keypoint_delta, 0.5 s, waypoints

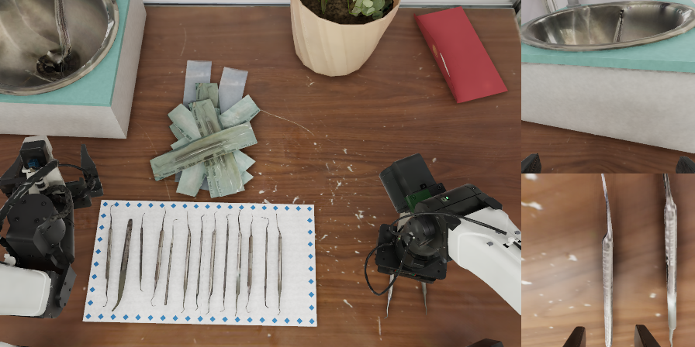R 235 811 186, 1 100 -3, 97 -1 -23, 35. L -331 753 354, -23 21 95, 97 10 21, 92. Camera 850, 1 92 40, 100 -1 0

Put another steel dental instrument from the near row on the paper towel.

R502524503493499504503501504 L500500500
